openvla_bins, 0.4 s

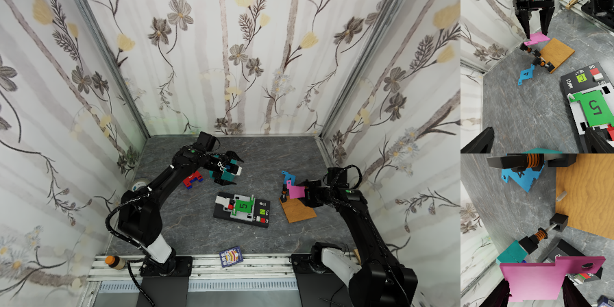R 307 168 824, -40 10 91, 7 99 -8, 53. L 27 77 785, 84 34 43, -31 94 -13, 94. Camera 908, 0 -63 -78

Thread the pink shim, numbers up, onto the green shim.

108 107 117 171 101 101 127 126 98 127 138 181 113 252
